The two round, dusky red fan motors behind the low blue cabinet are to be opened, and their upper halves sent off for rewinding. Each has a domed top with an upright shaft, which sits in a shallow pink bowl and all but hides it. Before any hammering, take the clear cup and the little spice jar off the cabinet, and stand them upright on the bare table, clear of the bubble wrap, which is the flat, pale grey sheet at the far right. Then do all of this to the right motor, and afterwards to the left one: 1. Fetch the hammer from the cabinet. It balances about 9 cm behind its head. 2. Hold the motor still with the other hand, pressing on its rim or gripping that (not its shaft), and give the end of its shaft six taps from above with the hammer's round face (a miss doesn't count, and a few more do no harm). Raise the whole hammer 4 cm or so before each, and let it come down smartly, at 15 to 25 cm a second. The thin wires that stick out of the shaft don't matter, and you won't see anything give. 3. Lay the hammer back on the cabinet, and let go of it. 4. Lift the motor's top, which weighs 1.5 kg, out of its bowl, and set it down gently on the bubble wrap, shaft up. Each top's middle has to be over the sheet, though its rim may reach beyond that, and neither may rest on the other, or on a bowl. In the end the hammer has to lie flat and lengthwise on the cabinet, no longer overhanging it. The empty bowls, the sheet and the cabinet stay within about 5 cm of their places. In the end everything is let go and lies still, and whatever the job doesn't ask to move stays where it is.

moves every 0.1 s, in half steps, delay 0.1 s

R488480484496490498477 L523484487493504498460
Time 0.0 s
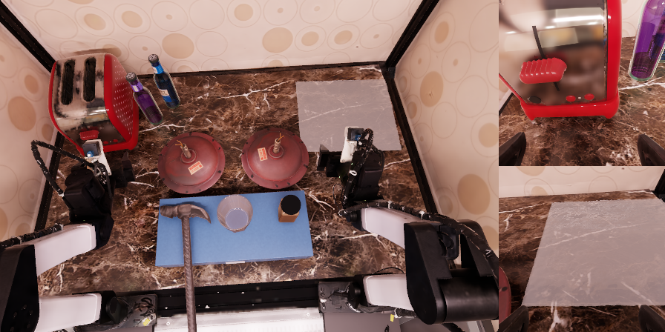C567 R561681342498548588600503500094 L398677333476537590597516520094

R478460466492480494477 L547468474486506496460
R459424442488464489488 L580442455478512496465
R446404428482450486500 L601426445469514493485
R435408416474442483500 L606434432458512492492
R430420407467438481500 L605454420448510493500
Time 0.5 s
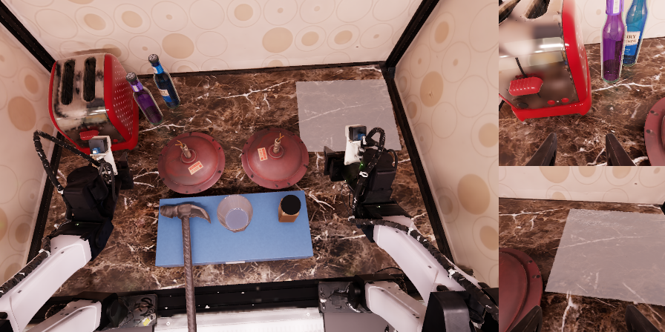C567 R556663334485548586598498518072 L415660328487542590599514508041

R427450394460436479500 L602478407438510496500
R427466385457434479500 L599488398436508498500
R429476381457434479500 L598492394438508499500
R432474381461436481500 L600490392441508499500
R432480381464436481500 L598504394439508501500
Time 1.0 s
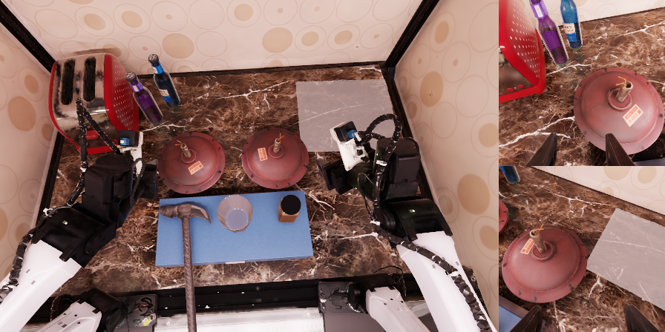C567 R543650318464565566584493553072 L443649314503566575599509488041

R434484382467436481500 L598510394440506502500
R439492383468436483500 L599518395442506501500
R441496386468436483500 L602520395445508501500
R448500396470442484500 L593520403451508499500
R454500407474448486500 L583516413455506497500
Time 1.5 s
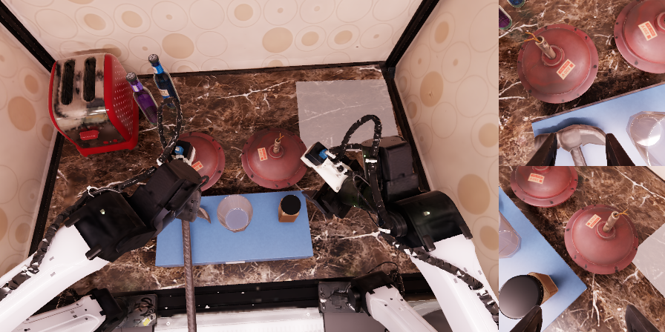C567 R531646299452579538557496582072 L469650297512586550596502474041

R467498424481462490500 L558512432463502498500
R476496441483470493500 L541506447472500498500
R488494462489482497500 L518504463480498499500
R493492477492488500500 L504500475487498501500
R494492484496492501500 L497498484491498502500
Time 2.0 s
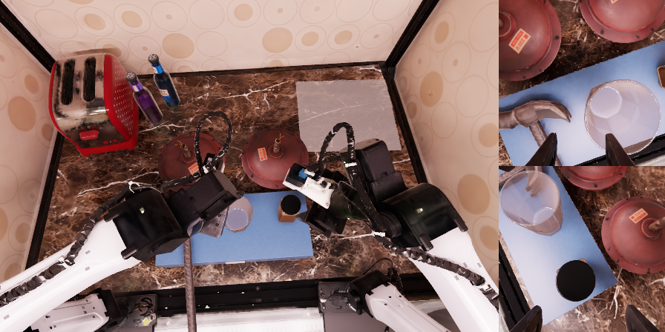C567 R527647290452585523543500590072 L478652289514592536596496472041

R494490487497494503500 L498496489494500503500
R494490490498494504500 L499498490
R492490491498494504500 L496498490
R493490493 L498498491
R495494494 L497498494
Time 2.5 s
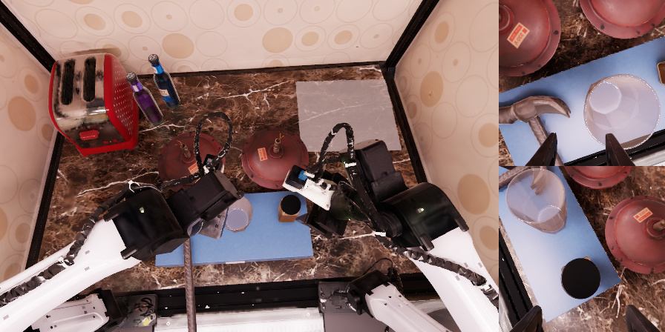C567 R527646289451584521541501591072 L478651288514593534596496472041

R496498496
hold
hold
hold
hold
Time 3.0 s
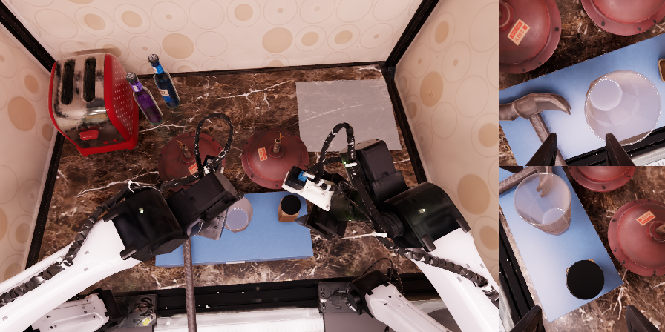C567 R526646289450584520540502592072 L478651287513593534596496472041

R493520507 L512520508
R484534509 L520534514
R479546513 L526546520
R486536515 L519538515
R489528521503506500500 L513536512
R489524521504508499500 L509530513
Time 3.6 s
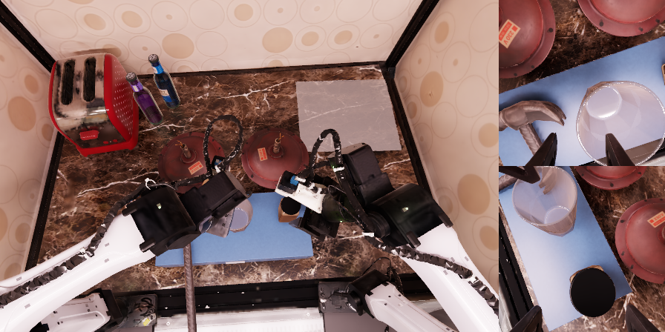C567 R523651289449584518537503593072 L481656289513593533596497472041

R489530518503506497500 L506532513
R493528517503506497500 L505532512
R498526518503508497500 L505530512
R496524517503508497500 L504528510
R495524515503506497500 L502528511
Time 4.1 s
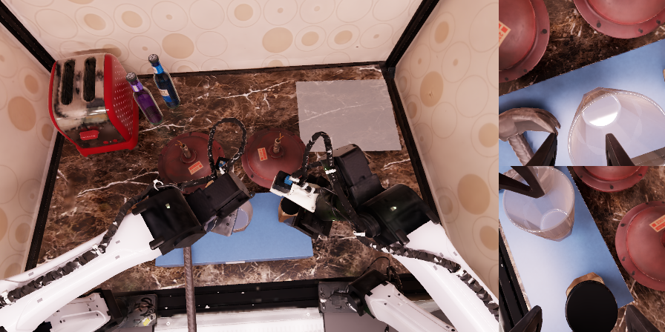C567 R521654290449584518537503593072 L482660290514593534596496472041

R495524515502506496500 L502528511
R499520514502506496500 L498524510
R504516513503508497500 L497518508
R505514512503508497500 L495514507
R505512509502506496500 L494512505
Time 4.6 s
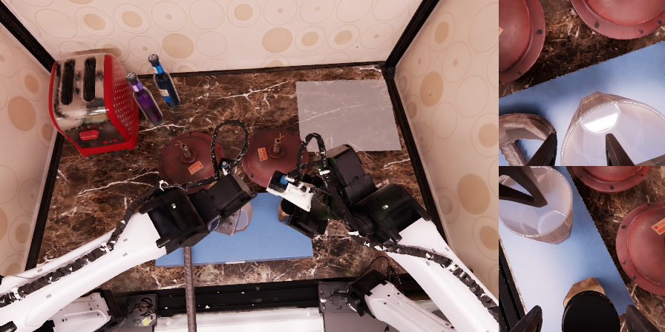C567 R520656291449584518537503593072 L484662291514593534596496472041

R505510509503506497500 L493512507
R505508509503506497500 L493512507
R505508506 L494510505
R504504504 L496506504
hold
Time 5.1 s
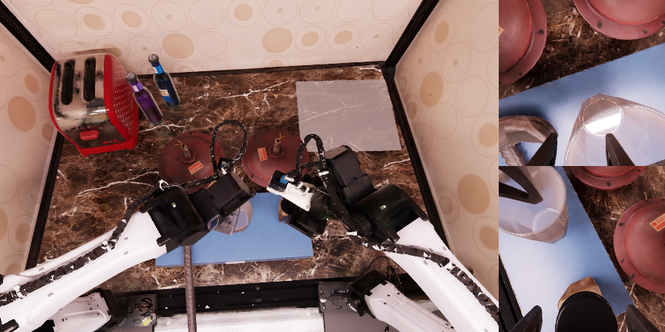C567 R520657292450585520540502592072 L483664292514593534596496472041

hold
hold
hold
hold
hold
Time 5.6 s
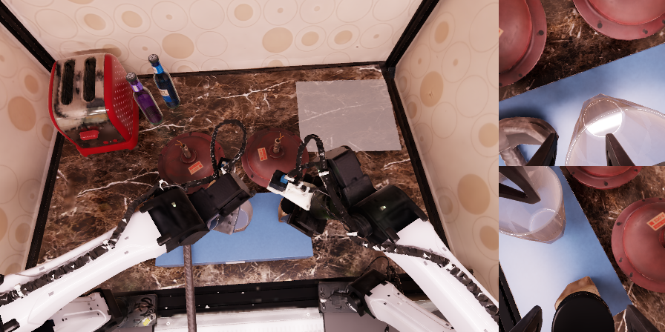C567 R520657292451584521540501592072 L483664292514593534596496471041

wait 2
R500500500499500501495 L500500500500498500495
R499500499499500501495 L500500500500498500495
R499500499499500501491 L500500500500500500491
R500500500499500501491 L500500500500500500491
R499500499499500501491 L500500500500498500491
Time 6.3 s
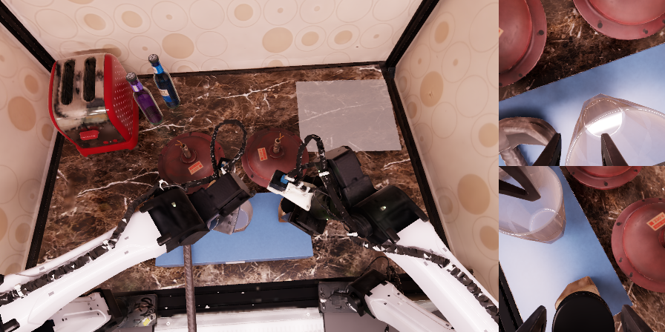C567 R520657292451584521540501592060 L483664292514593534596496471029

R499500499499500501491 L500500500500500500491
R499500499499498501491 L500500500500500500491
R500500500499500501491 L500500500500500500491
R499500499500500500491 L500500500500500500491
R500500497499498499491 L500500500500500500493
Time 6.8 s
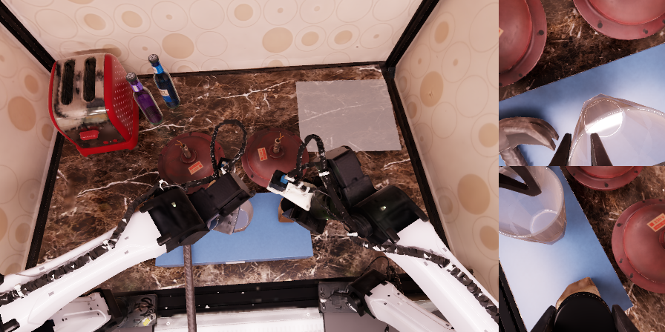C567 R520657292449584521540501592046 L483664292514593534596496471013

R501502499499500499491 L500500500500500500494
R504504499497500497491 L500500500500500500495
R504504499497500497491 L500500500500500500495
R503506497497500497495 L500500500500500500495
R503504497497500497495 L500500500500500500495
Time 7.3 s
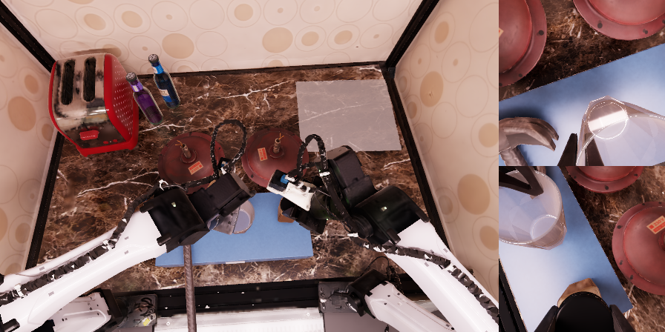C567 R520657292449583521539501592043 L483664292514593534596496471007

R506474497497502497495 L499464499500500500506
R507444499497504497506 L499428499
R528434502499518499500 L461404495500496500500
R542430511507534502500 L424396490501492499500
R556450515508546503500 L372430477499490501500
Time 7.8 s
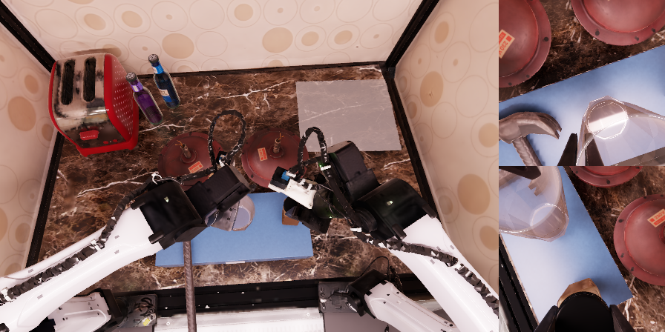C567 R523652291453586519545504589043 L480655293513593534596496474007

R563460513511550503500 L346448469500490500500
R563466519512552505500 L339470464500492500500
R561474520512552505500 L343486463499494501500
R563482519510554505500 L352492466499498501500
R563486519508554503500 L356494468499500501500
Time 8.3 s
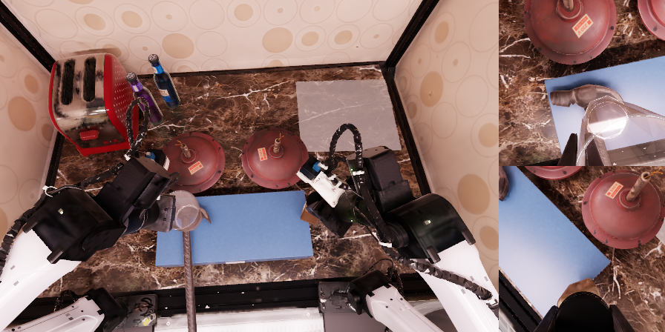C567 R536649292463587533570503571043 L446648289508593536599496488007

R564484521510554502500 L360496467500502500500
R562484522513552502500 L363496467500504500500
R564500521513552502500 L374522467500508500500
R565516522513552502500 L387544469500512500500
R553554523514544501500 L429586478501520499500
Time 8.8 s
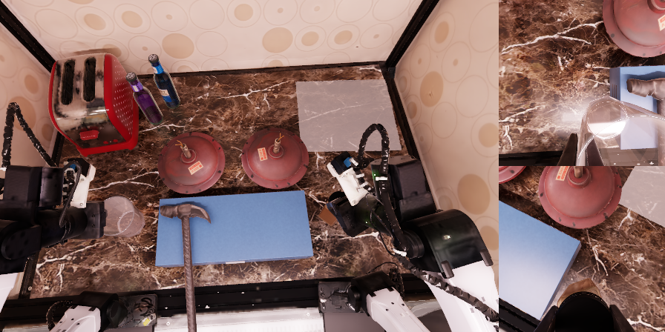C567 R548652292476588541590503544043 L413652283502594534600497504007

R537578529517534501500 L463608495506524497500
R518582532520520501500 L497608511513528496500
R509566540524512503500 L504594526518522500500
R501538550530508503500 L505564536523516501500
R498520552532506503500 L502548538524510500500
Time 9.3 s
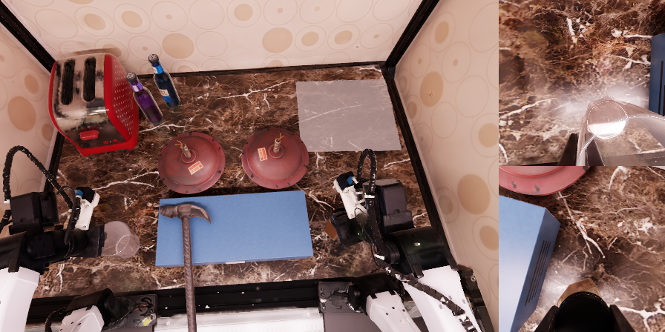C567 R553675289484591538595504532043 L408677277506596526600495496007

R497504551532504503500 L502526538523508501500
R499502544527504503500 L502518533520506498500
R501506531518504502500 L503508530518504500500
R502506523514504501500 L503504524514504498500
R502506517510504499500 L505498520513504499500
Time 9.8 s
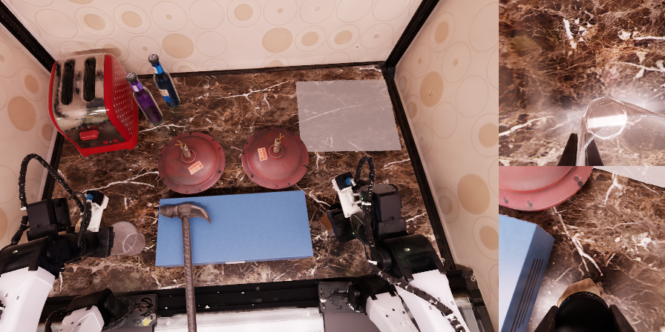C567 R552676294482585549595502532043 L408684280505595532600496495007

R504506510506504500500 L505496514509504498500
R505504506 L506496510507504499500
R505504506 L505496509506504497500
R504504504 L505496509506504497500
R504504504 L507496507506504497500
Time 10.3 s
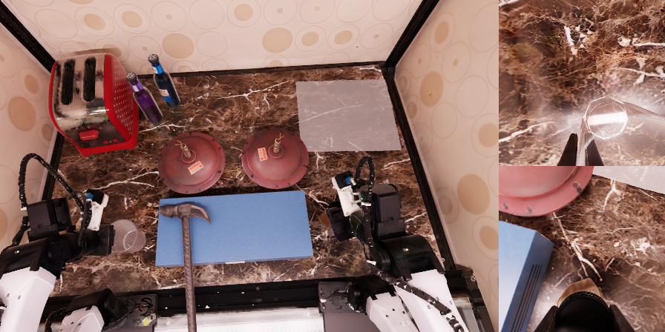C567 R552676295482584551595502532043 L408684281506594534600496494007

R504504504 L505496506506504497500
R504504502 L504496504
R504504499 L504496504
R503504497 L503496503
R503504497 L500496503
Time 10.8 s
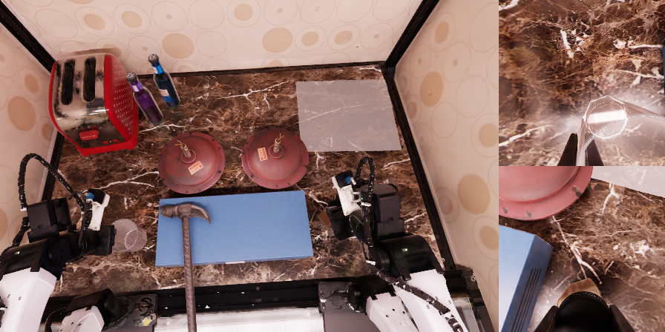C567 R552676296481583552595502531043 L409684281507593535600495492007

R503504497 L500496503
R503504497
R503504497
R503504497499500499527 L499498501500498500523
R503504497499500499527 L499498501500498500523
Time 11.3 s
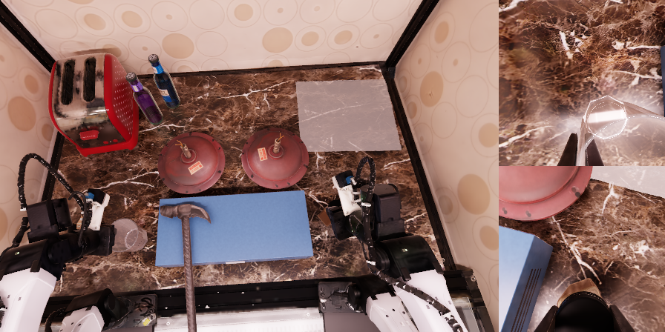C567 R553677295482584552595502531054 L409684281508593536600495492015

R501498499500500497516 L499498501500498500515
R497486508
R497484511506498500500
R497484511507498502500
R500456492507498502500 L497492497
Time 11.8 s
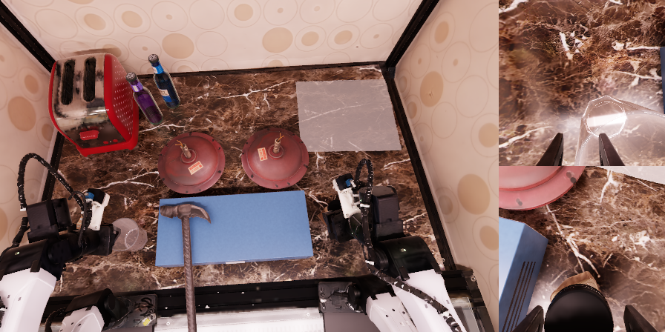C567 R554679294484585549596501530069 L409684282508593536600495492030

R506426473507498502500 L497484494
R459414454507500502500 L496472490
R410422435504502502500 L498464486
R364460431500506503500 L498462480
R374486449500530500500 L501464475494504500500
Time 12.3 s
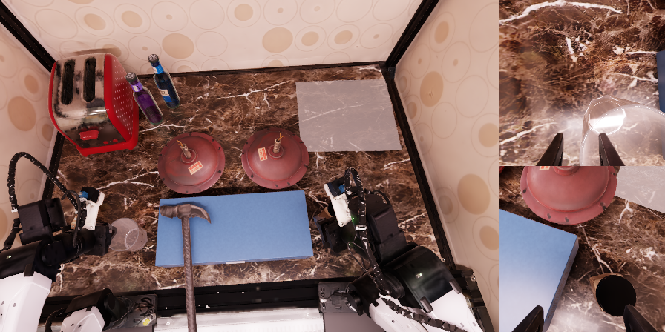C567 R536663284472581551589502546069 L407678281506592538600496494030

R384496481507550499500 L503466470494504500500
R377490497517554504500 L503466470494504500500
R362480502522548513500 L503466470493504498500
R350478500524540518500 L504466472493504498500
R340478495523534520500 L504466472493506498500
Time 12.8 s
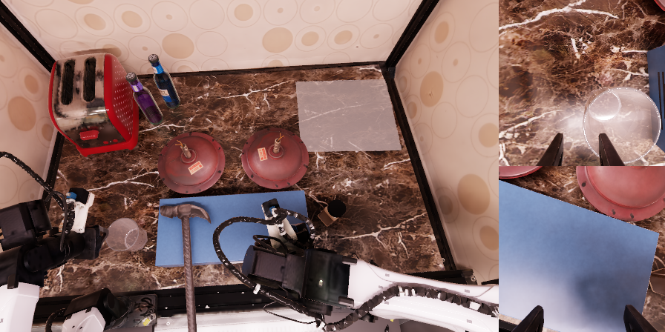C567 R510666277486583553594494533069 L407671279505592539600496495030

R338486492523528517500 L506468471493506498500
R339494488520524514500 L504466472493506498500
R345498486519520510500 L504466472493506498500
R365500487518518505500 L506470473493506498500
R386502489517516501500 L507474475493506498500
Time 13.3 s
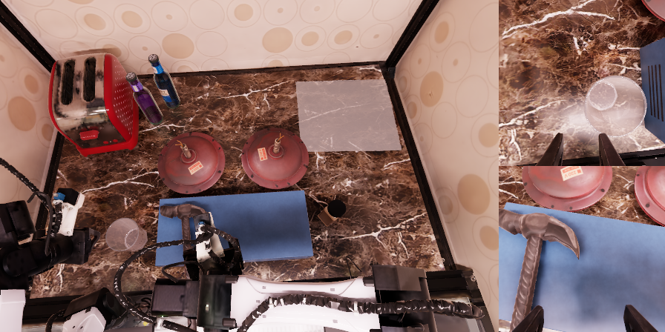C567 R473666273486577562598501522069 L406664276505592538600497495030

R428502494516512497500 L508482476495506497500
R456502499515510492500 L507486481495504497500
R491500502512506489500 L507494483496504498500
R507500505510504491500 L506496489496504498500
R515502505509502489500 L506498492
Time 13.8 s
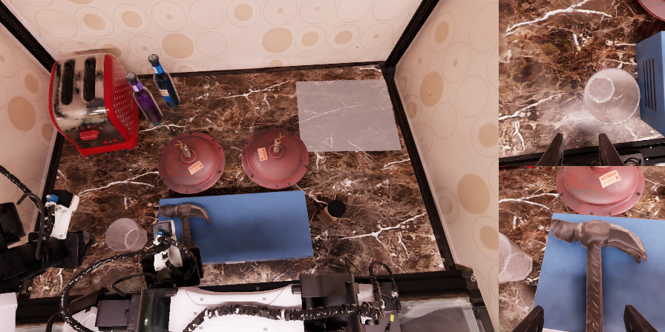C567 R456666271486574566599504516069 L406660273506593537600496494030

R515502505509502489500 L505498493
R512502505509500492500 L505498493
R511502503509500492500 L505498493
R508502503507500493500 L504498496
R507504502505500493500
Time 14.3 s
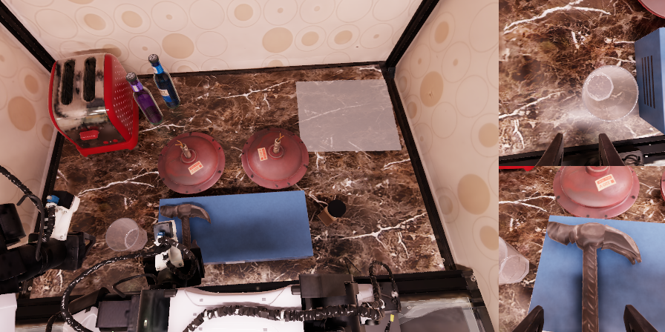C567 R457666271488573568599502515069 L406660273506593536600496494030

R504506502
R501504501
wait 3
R501518504
R502536509499502501500
R505548512
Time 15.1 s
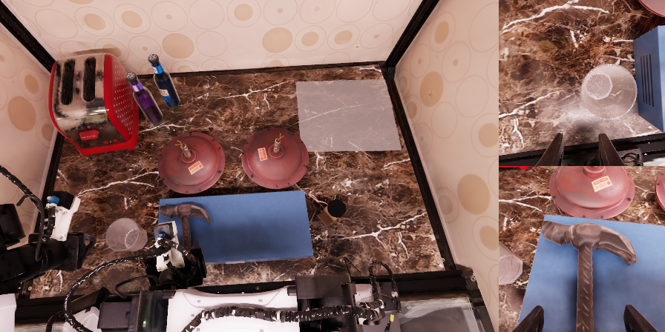C567 R458668271490572569599498515069 L407660272507593536600496493030

R502538511
R497534511
R496532514
R501536516
R501536516
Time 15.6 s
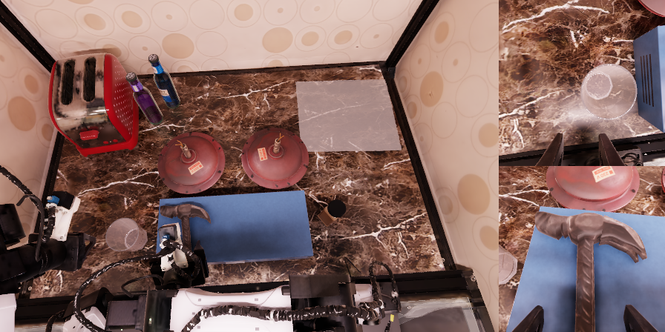C567 R458673272490572569599500515069 L407660272507593536600496493030

R499532514
R501530513
R502530514
R504528513
R501522510
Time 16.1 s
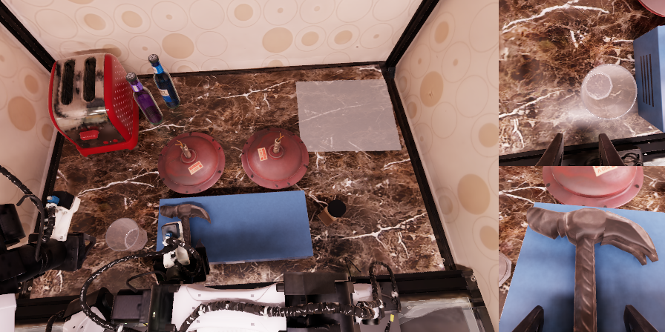C567 R458677274490572569599500515069 L407660272507593536600496493030

R503518506
R503516506
R505514506
R505514506
R505512506
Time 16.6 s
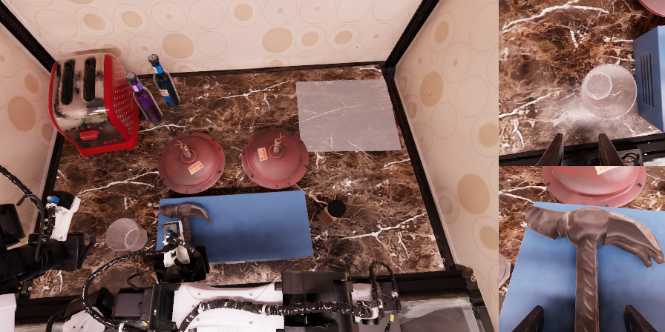C567 R458678274490572569599500515069 L407660272507593536600496493030

R503508503
R500506500
R500504497
R500504497
R500504497
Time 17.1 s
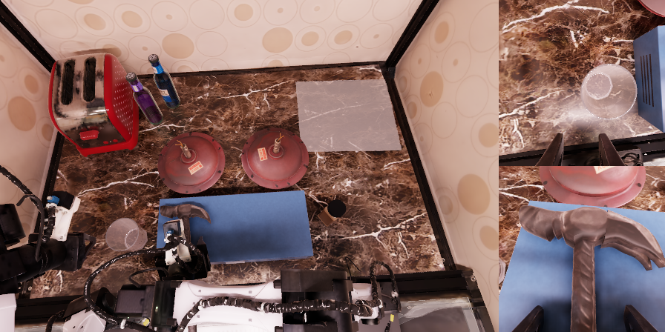C567 R458679275490572569599499515069 L407660272507593536600496493030

hold
hold
hold
hold
hold
R500500500500502500460 L500500500500500500470
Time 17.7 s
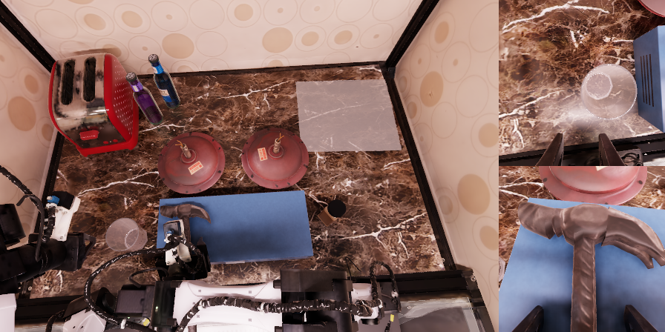C567 R458679275490572568599499515069 L407660272507593536600496493030

R500500500500502500460 L500500500500500500470
R500498500500502500460 L500500500500500500488
R500498500500500500469
R501498499500500500479
R499498499500500500482
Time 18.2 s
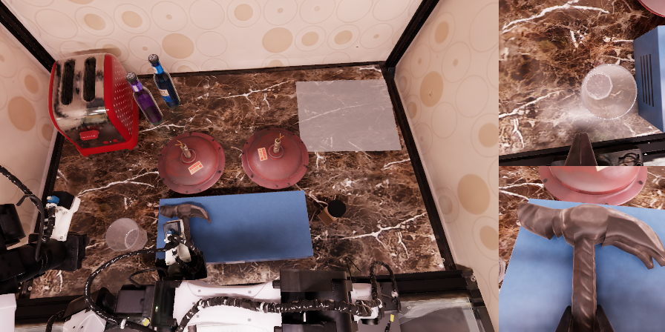C567 R458679275490572569599499515019 L407660272507593536600496493000

R499498499500500500482
R499498499500500500482
R488450513515504514490
R477404528527506527490
R495358542530502522490
R512312556534498518490
R554294588544486507490
R588280620552478504490
R618290641561472502490
R623310650567470497490
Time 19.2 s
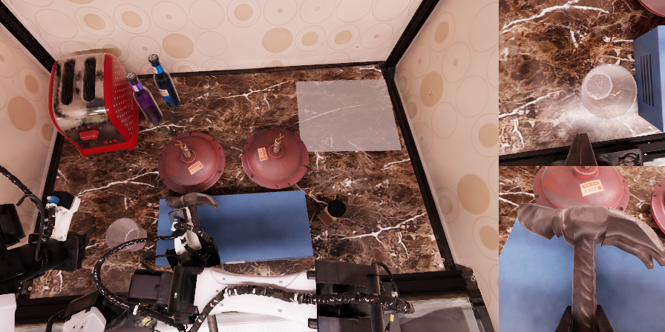C567 R472668285489570570596488527019 L407660272507593536600496493000

R612330647571466493490 L521498511500504500500
R597336641573464494490 L541494525501510501500
R573334627571464501490 L564490539501512501500
R554328615567466510490 L570486548501508504500
R509332583558474523490 L571486555500502503500
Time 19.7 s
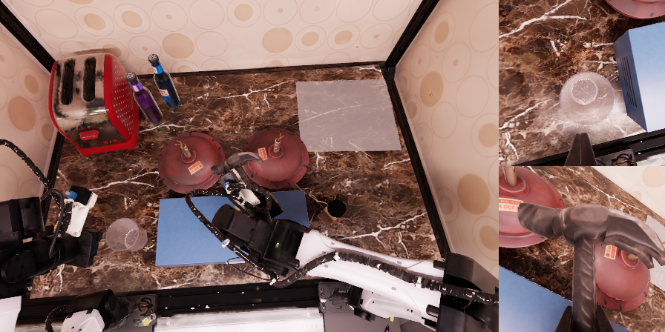C567 R503663308488562578580460544019 L418658277513593535597495478000

R476338554552482534490 L572488559501498504500
R451346533547488544490 L570486561503496506500
R455350527544496549490 L572486562504498504500
R463352528542502551490 L571486565505500503500
R467352529542506551490 L573484566507502505500
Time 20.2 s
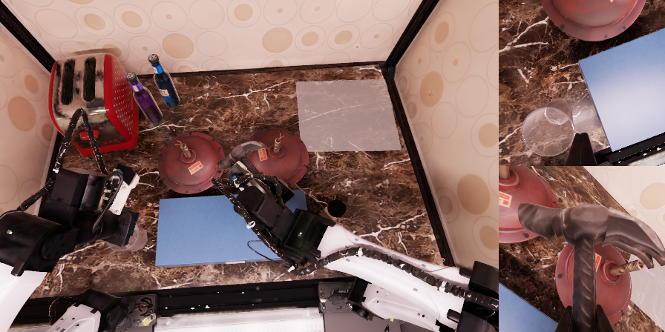C567 R503661311482560578572453552019 L436657287516594531595495468000

R498348555548498545490 L576488567507506505500
R531350580552490534490 L577492568507506505500
R563364604557480522490 L575498569507508505500
R581384612559470506490 L577500571505508503500
R557400597561454496490 L577504574505510503500
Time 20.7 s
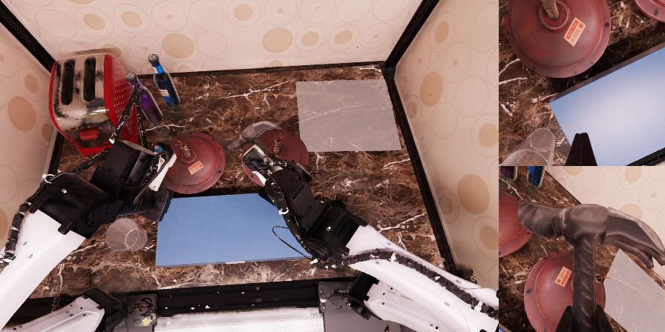C567 R518650323480548585572448546019 L453655299518594530591496459000

R525398579566438492490 L577506574504512504500
R491386562575428494490 L574512574505512506500
R470372554584422498490 L574518574505514506500
R459364547591422499490 L571524573505516506500
R459366544594422497490 L569526575505516506500
